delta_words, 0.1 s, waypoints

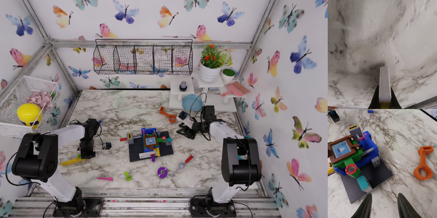R 96 752 478, -75 59 30, 38 2 92, 37. L -400 852 364, -25 96 -9, 33 0 -94, 10. Camera 881, 1 77 63, 100 -1 0

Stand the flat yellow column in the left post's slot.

R left 47 up 1 away 26 ccw 9 close 1 L right 11 up 45 away 53 tipaway 18 ccw 8 tipleft 6 close 10
